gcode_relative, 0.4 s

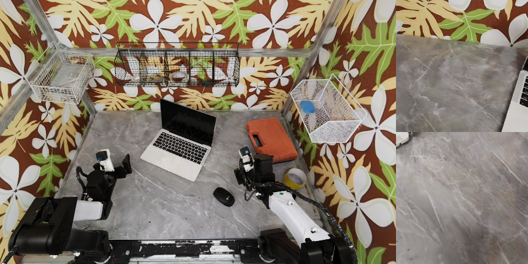R 306 -254 108, 74 12 -66, 32 -93 18, 81. L 344 303 125, 98 1 -17, 3 -99 11, 94. Camera -119 -42 885, 62 -1 -78, -1 -100 0

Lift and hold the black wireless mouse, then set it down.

T1 G91 G1 X-33.5 Y24.2 Z1.3 A-4.5 B13.9 C7.2 S79.9
